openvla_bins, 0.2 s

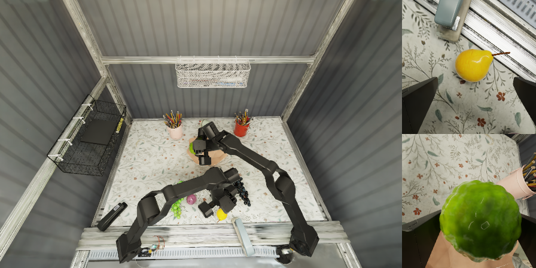R -23 76 875, -60 18 78, -4 -98 20, 70. L 88 344 768, 17 80 58, -80 45 -39, 86. Camera 898, -1 -63 -78

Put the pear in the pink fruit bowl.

129 127 129 127 128 128 142 128 128 128 128 128 128 255
